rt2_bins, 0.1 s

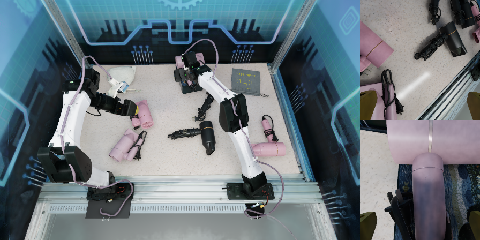R 590 -34 111, 67 17 -72, 24 -97 -1, 89. L 276 206 242, 16 -67 -73, -44 -71 55, 92. Camera -172 -1 943, 50 0 -87, 0 -100 0

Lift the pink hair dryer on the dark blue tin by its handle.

0 129 128 126 128 128 129 10 128 128 128 128 128 128 1
